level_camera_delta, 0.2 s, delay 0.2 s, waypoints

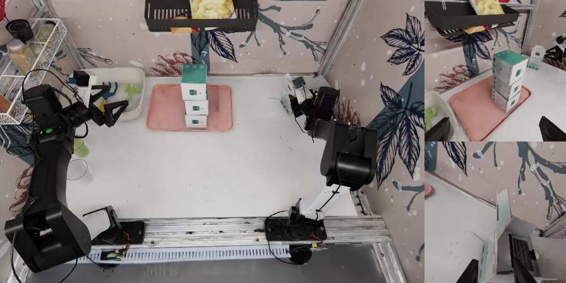R 332 711 657, -18 35 92, 88 -37 31, 34. L -289 548 496, 66 19 73, 74 -2 -67, 88. Camera 867, 0 85 53, 100 -1 0

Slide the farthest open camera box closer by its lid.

R494501517503499501499 L500500500500500500501
